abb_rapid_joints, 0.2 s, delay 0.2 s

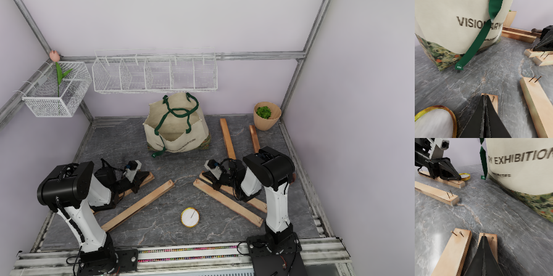R joints 23 115 24 66 -34 -14, 313 -70 34, 47 81 -35, 86 -51 -1, 0. L joints 5 110 22 56 50 24, 339 204 37, 60 -72 -35, -76 -65 3, 0. Camera -135 -24 855, 63 -7 -77, -10 -99 2
T_ROB_R: MoveAbsJ [23.2,114.8,23.9,66.5,-34.2,-14.3], vmax, fine, tool0;
T_ROB_R: g_MoveTo 0.4;
T_ROB_L: MoveAbsJ [4.7,109.7,21.7,56.0,50.4,24.3], vmax, fine, tool0;
T_ROB_L: g_MoveTo 0.4;

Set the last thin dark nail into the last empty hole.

T_ROB_R: MoveAbsJ [23.0,114.9,23.4,67.5,-34.6,-13.9], vmax, fine, tool0;
T_ROB_R: g_MoveTo 6.6;
T_ROB_L: MoveAbsJ [4.8,109.8,21.4,57.0,50.4,24.3], vmax, fine, tool0;
T_ROB_L: g_MoveTo 6.0;
